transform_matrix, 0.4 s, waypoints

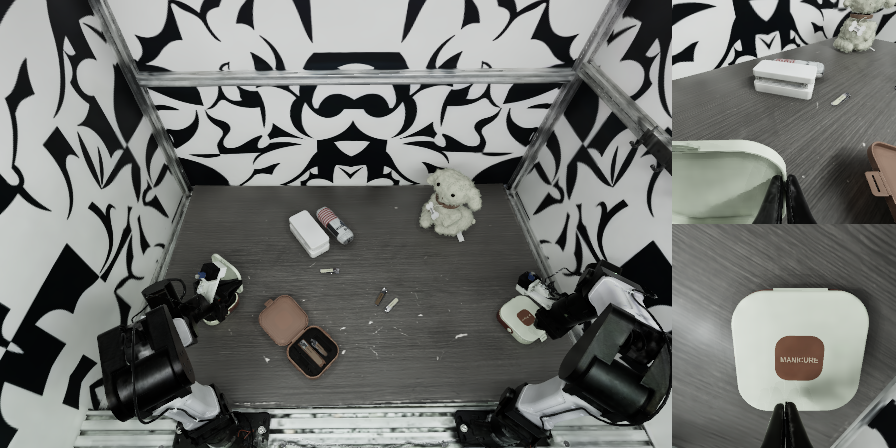R 216 -447 62, 15 9 -98, 52 -85 0, 0. L 320 313 91, 74 -61 -28, -64 -77 1, 1. Camera -122 67 885, 63 -1 -78, -1 -100 1
right matrix: 0.839 0.524 0.149 0.216 0.517 -0.852 0.087 -0.447 0.173 0.004 -0.985 0.062; gripper: 0.000
left matrix: 0.219 -0.638 0.738 0.320 -0.172 -0.770 -0.615 0.313 0.960 0.008 -0.278 0.091; gripper: 0.001

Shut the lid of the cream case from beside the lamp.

right matrix: 0.838 0.524 0.149 0.216 0.517 -0.852 0.087 -0.447 0.173 0.004 -0.985 0.062
left matrix: 0.132 -0.644 0.754 0.311 -0.104 -0.765 -0.635 0.313 0.986 0.005 -0.168 0.093; gripper: 0.000
